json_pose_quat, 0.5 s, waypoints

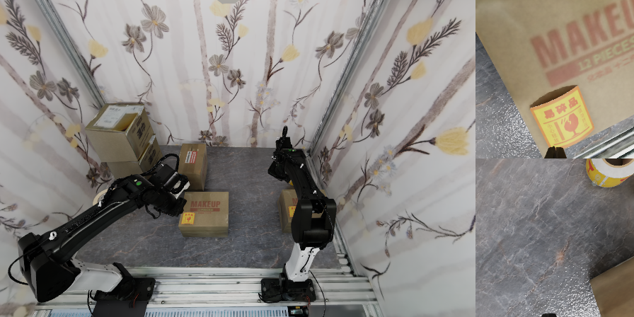R 423 -300 165, 34 -7 -94, -52 -84 -13, 0. L 231 113 186, 16 -28 -95, -36 -91 21, 0. Camera -111 -86 883, 67 -2 -75, 0 -100 3
{"right": {"position": [0.423, -0.300, 0.165], "rotation": [0.016, -0.944, 0.280, -0.175], "gripper": 0.000}, "left": {"position": [0.231, 0.113, 0.186], "rotation": [0.125, 0.971, -0.173, 0.107], "gripper": 0.000}}

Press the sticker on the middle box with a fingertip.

{"right": {"position": [0.367, -0.230, 0.171], "rotation": [0.066, -0.973, 0.169, -0.141]}, "left": {"position": [0.228, 0.103, 0.185], "rotation": [0.062, 0.949, -0.299, 0.077]}}
